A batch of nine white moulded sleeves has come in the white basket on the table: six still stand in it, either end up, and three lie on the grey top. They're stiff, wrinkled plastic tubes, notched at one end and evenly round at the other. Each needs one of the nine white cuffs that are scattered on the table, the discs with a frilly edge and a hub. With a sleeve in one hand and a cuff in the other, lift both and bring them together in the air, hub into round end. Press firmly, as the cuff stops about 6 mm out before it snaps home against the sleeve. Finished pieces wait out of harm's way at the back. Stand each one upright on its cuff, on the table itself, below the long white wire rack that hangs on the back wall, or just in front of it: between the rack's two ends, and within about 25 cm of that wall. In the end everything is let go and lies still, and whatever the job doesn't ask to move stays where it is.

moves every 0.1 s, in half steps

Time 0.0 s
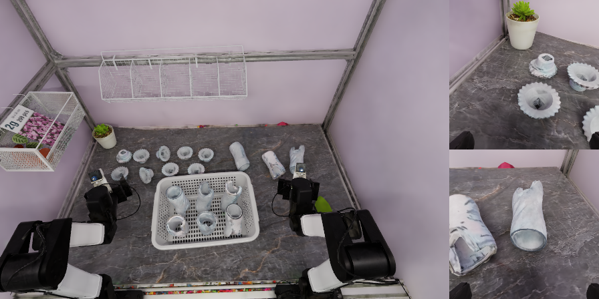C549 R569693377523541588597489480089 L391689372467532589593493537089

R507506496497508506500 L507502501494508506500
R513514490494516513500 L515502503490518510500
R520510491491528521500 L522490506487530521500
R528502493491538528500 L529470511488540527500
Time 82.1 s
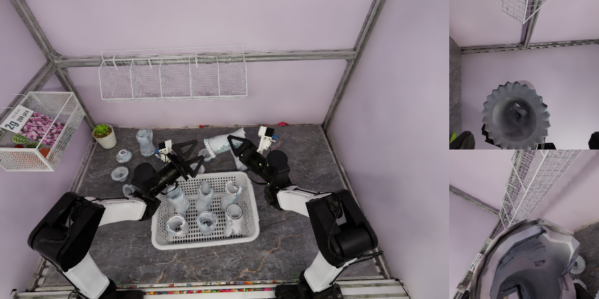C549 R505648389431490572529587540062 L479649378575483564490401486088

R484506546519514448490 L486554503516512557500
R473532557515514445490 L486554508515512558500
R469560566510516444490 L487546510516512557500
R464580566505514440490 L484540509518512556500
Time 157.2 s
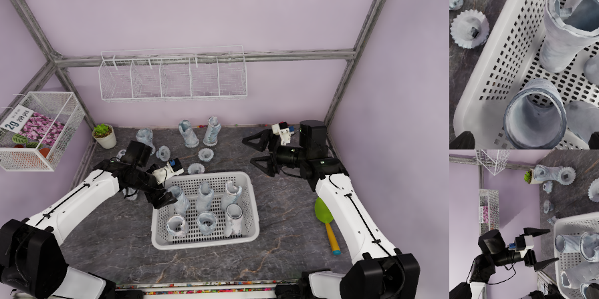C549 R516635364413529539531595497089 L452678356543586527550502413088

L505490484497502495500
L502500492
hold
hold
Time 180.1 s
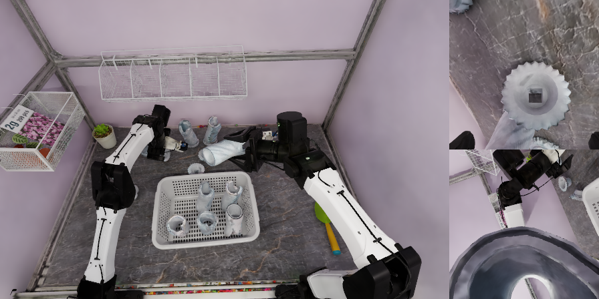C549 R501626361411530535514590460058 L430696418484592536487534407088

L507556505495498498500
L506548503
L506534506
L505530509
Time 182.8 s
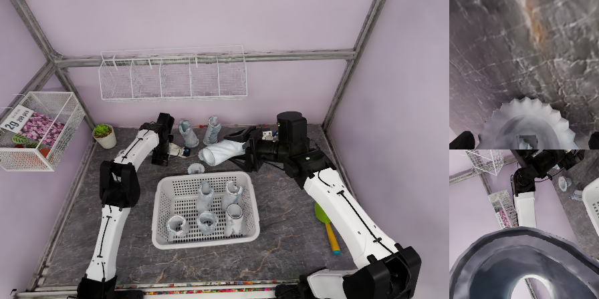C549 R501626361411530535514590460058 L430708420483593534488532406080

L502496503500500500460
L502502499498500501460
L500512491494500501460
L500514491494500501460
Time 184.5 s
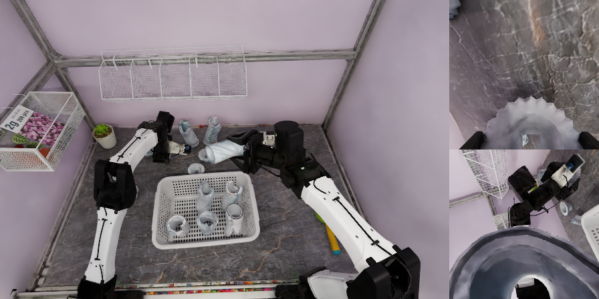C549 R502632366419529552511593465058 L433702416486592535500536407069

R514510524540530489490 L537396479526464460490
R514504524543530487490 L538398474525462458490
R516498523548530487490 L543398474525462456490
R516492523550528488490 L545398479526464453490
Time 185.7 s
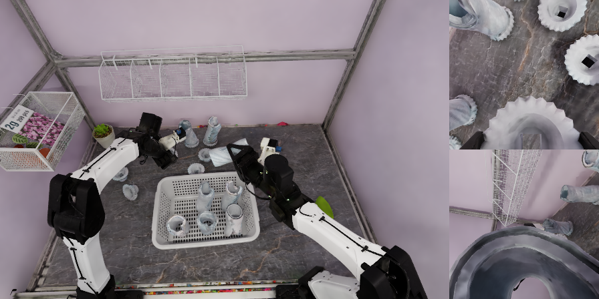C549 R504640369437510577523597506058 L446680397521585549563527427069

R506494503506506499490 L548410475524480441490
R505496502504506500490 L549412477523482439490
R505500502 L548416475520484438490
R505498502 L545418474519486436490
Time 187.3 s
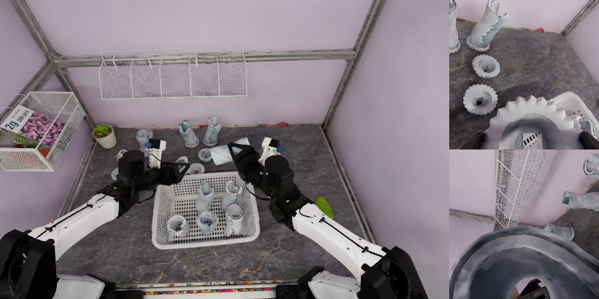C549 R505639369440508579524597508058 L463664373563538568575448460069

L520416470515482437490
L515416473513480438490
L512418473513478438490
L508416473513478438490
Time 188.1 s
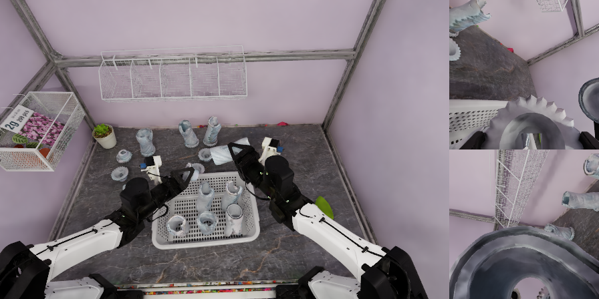C549 R505639369440508579524597508058 L470659362562513577546414478069

L494420469513474433490
L491420468510474432490
L488420467510472432490
L486424467509472431490
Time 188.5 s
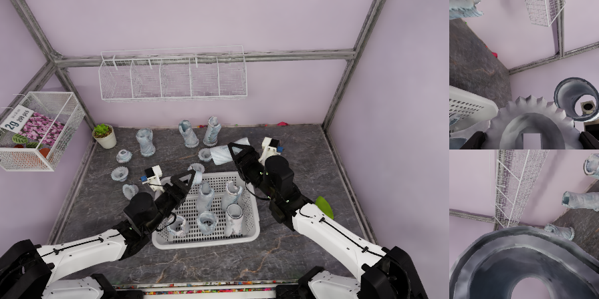C549 R505639369440508579524597508058 L474656356557501582525404484069

L486430467507472432490
L484438468504474431490
L487452473499476434490
L487460477496476436490
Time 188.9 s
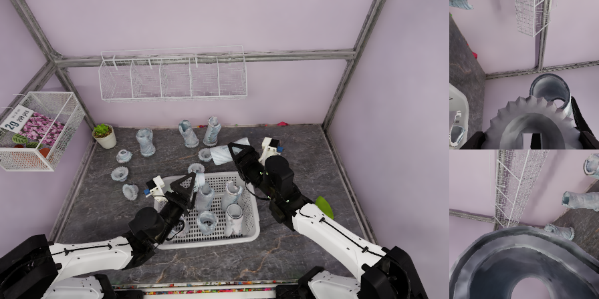C549 R505639369440508579524597508058 L477653351548490587500401489069

L481462488499480450490
L483464494500482456490
L485464497502486462490
L495466496503490464490
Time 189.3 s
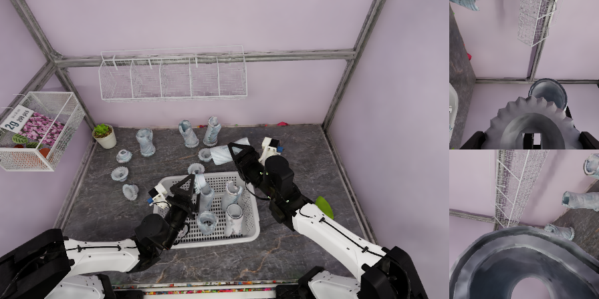C549 R505639369440508579524597508058 L478654350540489591487401494069

L497462495503492469490
L499458494506494474490
L499460494506498478490
L503464494507500484490
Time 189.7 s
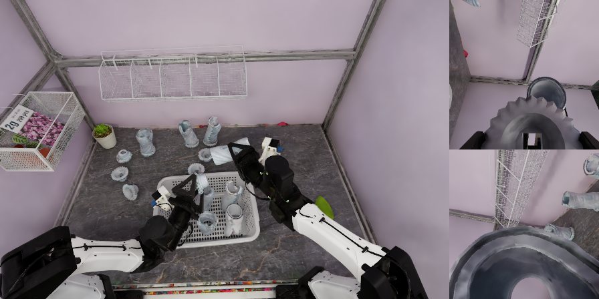C549 R505639369440508579524597508058 L479653350538488592480402496069

L502468495508500486490
L499468494509500488490
L495466496509498488490
L491462496509498488490
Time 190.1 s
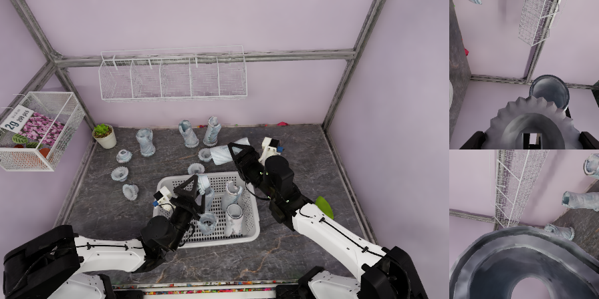C549 R505639369440508579524597508058 L480654350539489592480402496069

L491462496509498488490
L493464495509498488490
L493466495509498488490
L494472497507498492490
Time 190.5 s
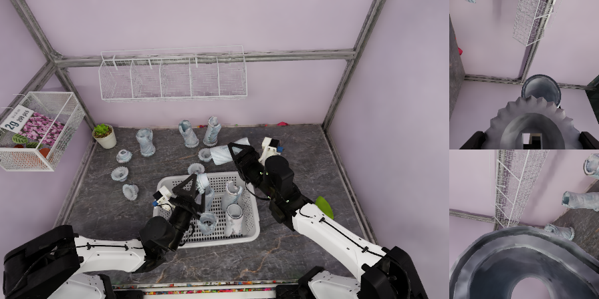C549 R505639369440508579524597508058 L480651349538485591476403494069

L495480498504500495490
L496488498
L497492499
hold
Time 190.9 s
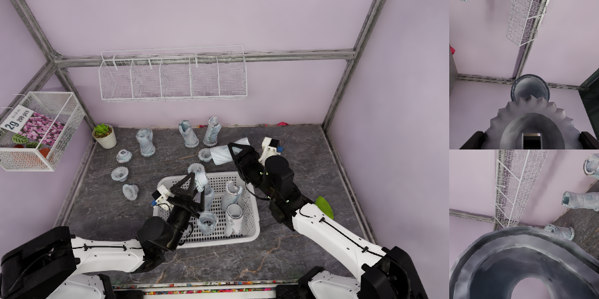C549 R505639369440508579524597508058 L479649349537482591474404492069

L500504500
L501504502
L503504501
L502504499
L503504498
L502504499
L503504501
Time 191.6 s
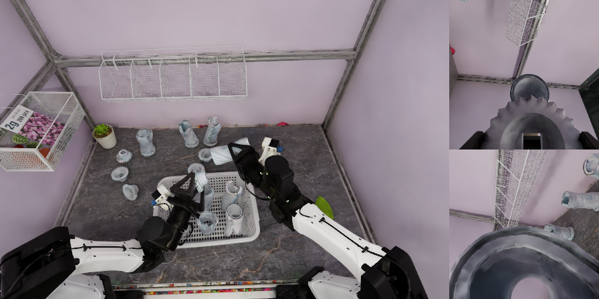C549 R505640369440508579524597508058 L479649349537483591475404492069

L503506501
hold
hold
hold
L505502509500504500490
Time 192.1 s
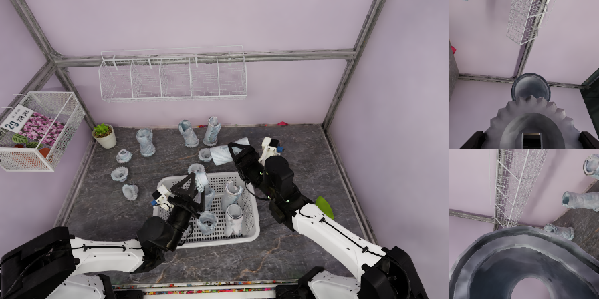C549 R505640369440509579524597508058 L480649349538483591475404492069

L512502516500508500490
L511500540500508500490
L509500557498506501490
L506506556498506501490
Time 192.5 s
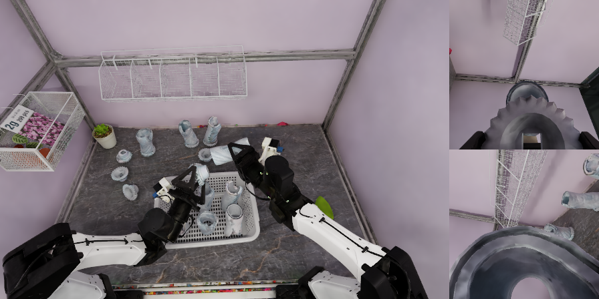C549 R505640369440509579524597508058 L480647355539481590475404491069

L506508547496506500490
L508510539496504500490
L506506535
L503508530
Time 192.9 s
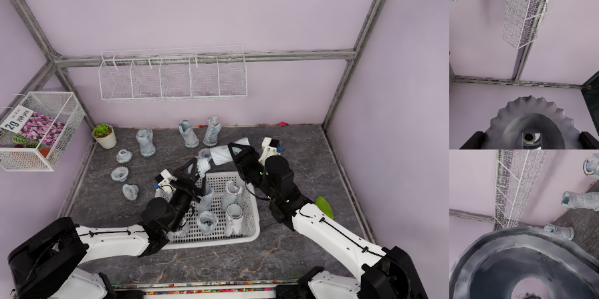C549 R505640369440509579524597508058 L480646361540482590476403491069

L501510527497500499490
L502510520
L505508518496498498490
L507504517498496497490
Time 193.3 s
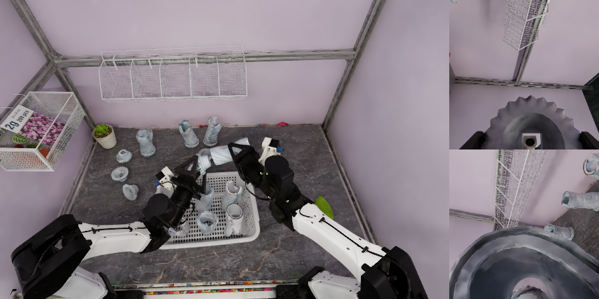C549 R505640369440509579524597508058 L481646363541482590476403491069

L505502518498494497490
L506506515496496498490
L504504511498496497490
L503506510496496498490
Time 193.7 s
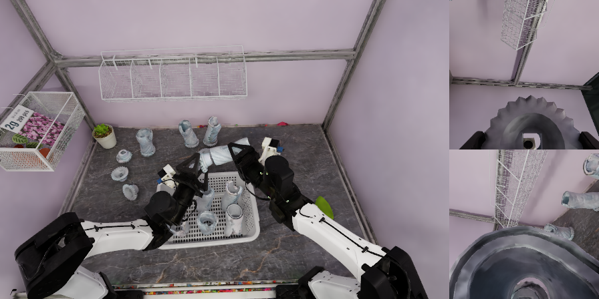C549 R505640369440509579524597508058 L482645364540481590476403491069

L500510509496496498490
L498510508496496498490
L497510506496496498490
L497510506496496498490
L497510506496496498490
L497510506496496498490
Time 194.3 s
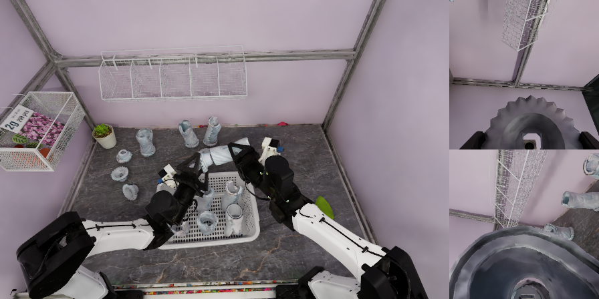C549 R505640369440509579524597508058 L482646365540482590476403492069

L498506505
hold
hold
hold
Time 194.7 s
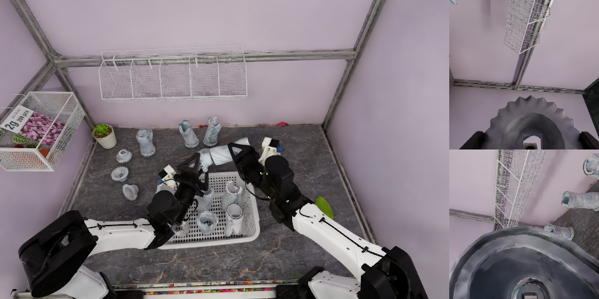C549 R505640369440509579524597508058 L482647366538483591475404492069

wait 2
L503496501502502499490
L507496501502506499490
L510496501
L512496500502504499490
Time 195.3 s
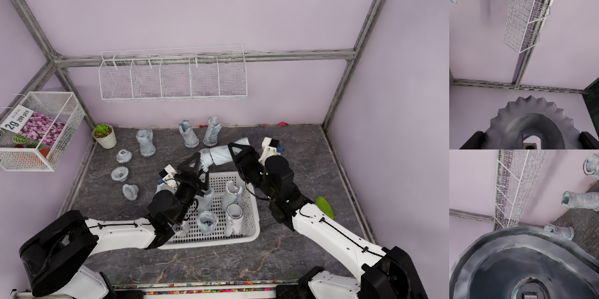C549 R505640369440509579524597508058 L483647366539483591474404492069

L514494501
L515494503
L518494504
L521496504
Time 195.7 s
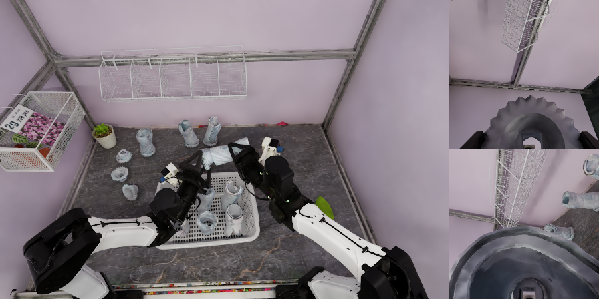C549 R505640369440508580524597508058 L484646367539482590474404492069

L528496500499504503490
L532492500502506503490
R496500498 L533490502502508503490
R496502498 L531492503502510503490
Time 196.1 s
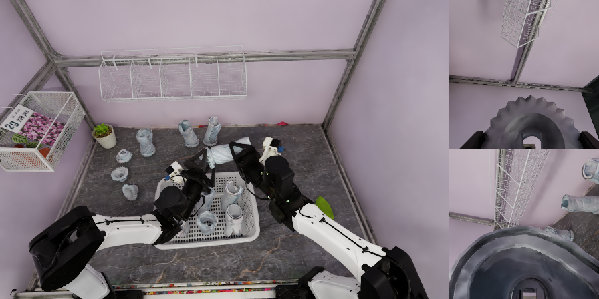C549 R506639370442508581524597507058 L488645368540482590473404492069

R494502497 L528490500502510503490
R493502495 L527490499504510502490
R490502494500494500490 L528484500505512502490
R489504493499494498490 L534478504507512501490
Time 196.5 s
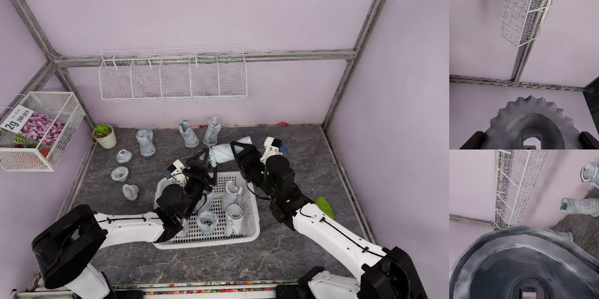C549 R507639371443508582524597507058 L489644369540482590474404492069

R488502491499492498490 L531480501505512502490
R485504490497492499490 L529482498505512502490
R481506488497488499490 L524484493505512502490
R481506488497488499490 L524484493505512502490
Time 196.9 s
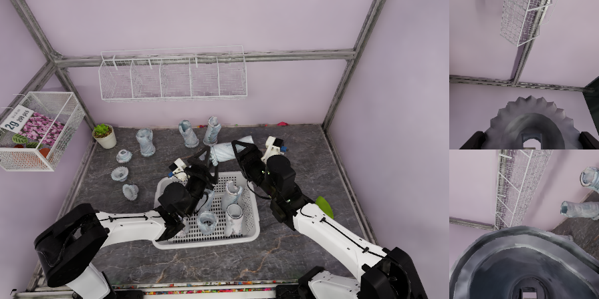C549 R507639371444507583524597507058 L490644370540482590474404492069

R481506488497488499490 L524484493505512502490
R481506488497490499490 L524484493505512502490
R481506488497490499490 L523484492505512502490
R481506488497490499490 L523484492505512502490
R481506488497490499490 L523484492505512502490
R481506488497490499490 L523484492505512502490
R481506488497490499490 L523484492505512502490
R481506488497490499490 L523484492505512502490
R481506488497490499490 L523484492505512502490
R480506489497490499490 L518484492507514501490
R479508487497490499490 L515484494508514498490
R477508488497490499490 L515490494505510502490
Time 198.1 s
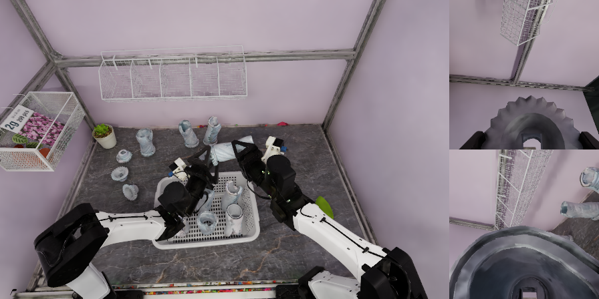C549 R508639371444507583524597507058 L490644370541482589474404492069

R474508487497490499490 L516496491503504505490
R473508485497490499490 L519494489500508509490
R472510486497490499490 L521492488501510513490
R472510486497488499490 L523484487504516511490
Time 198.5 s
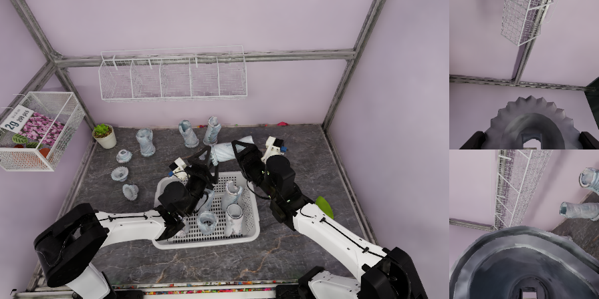C549 R508639371445508583524597507058 L490644370541483590475403493069

R471508485497488499490 L522476485508522509490
R471508485497488499490 L518474487510522501490
R471508485497488499490 L515470489511522496490
R471510485497486499490 L512478489510516494490
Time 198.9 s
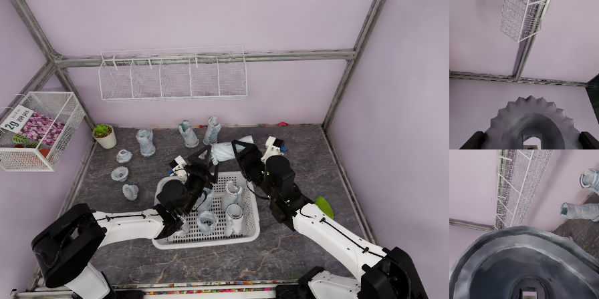C549 R507638371445507583523597507058 L491643370545482588475403493069

R471512485497486499490 L512486489508510493490
R474512487496488498490 L510492490506508494490
R475514489496488498490 L516492491505506497490
R475514489496488498490 L518490492503506501490
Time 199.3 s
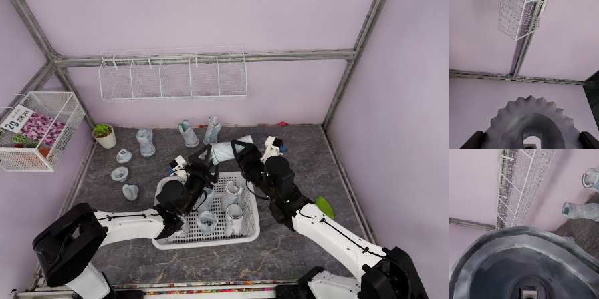C549 R507638371445506583523597508058 L491643370545481587474404492069

R475514489495488498490 L517490490504506502490
R477514488495488498490 L517488490504506502490
R476514486495488498490 L517488490504506502490
R476514486495488498490 L517488490504506502490
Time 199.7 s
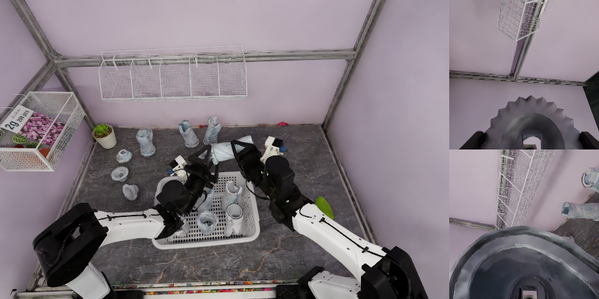C549 R507638371445506583524597508058 L491643370544481588474404492069

R477514488495488498490 L518488492504506502490
R477514488495488498490 L518488492504506502490
R477514488495488498490 L518488492504506502490
R477514488495488498490 L518488492504508502490
R477514488495488498490 L518488492504508502490
R477514488495488498490 L517488490504508502490
R477514488495488498490 L518488492504508502490
R477514488495488498490 L518488492504508502490
R477514488495488498490 L518488492504508502490
R477514488495488498490 L517488490504508502490
R477514488496488498490 L492502486500496500506
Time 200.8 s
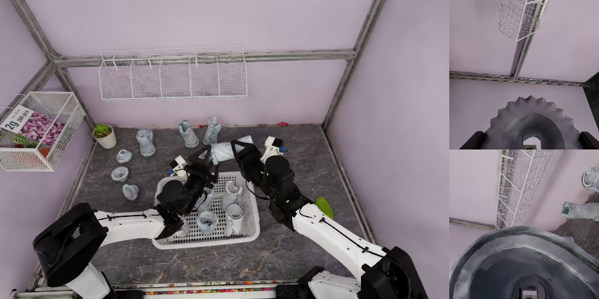C549 R507638371445506583524597508058 L491643370544481588474404492069

R477514488495488498490 L464514481497484499500
R477514488496488498490 L469514478497488499521
R480514489498488497490 L477510481498494501520
R503498501507498492490 L478504482501498502513
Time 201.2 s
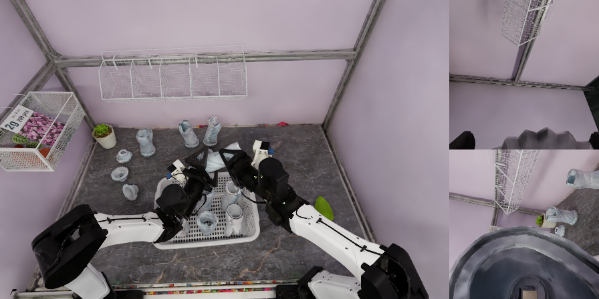C549 R497641364431510572524597509058 L489645368541482589474404493088

R546486529517520486490 L470506476
R564478551530526476490 L450512473500498504500
R573472569540528468490 L438512471498500505500
R577480599547532464490 L426504487498502505500
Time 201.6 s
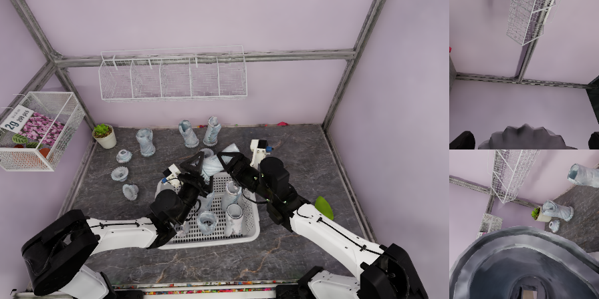C549 R497642364427512567532593519058 L485647365543484589476403494088

R572492618549534461490 L425496501497506506500
R568492611542536469490 L444494506498508504500
R576510618539542464490 L435482502502508499500
R576508618539540464490 L433482495501510497500
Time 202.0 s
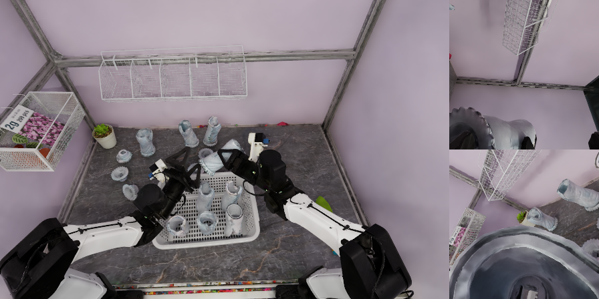C549 R498650373428517568547583530058 L474644368544484588477403494088

R569490610541538470490 L437500494497510499500
R571484616543536471490 L445504497496504500500
R570482619544534468490 L458508494496502500500
R571478616542534472490 L463514496497498502500
